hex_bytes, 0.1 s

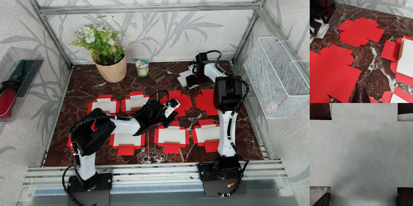R 231 873 702, -11 94 32, 95 1 30, 79. L 93 804 448, 78 45 44, 49 0 -87, 2. Camera 903, -1 84 54, 100 2 0

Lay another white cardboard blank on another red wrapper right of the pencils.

75D81477C7E48078372E9800800800800800800F9B
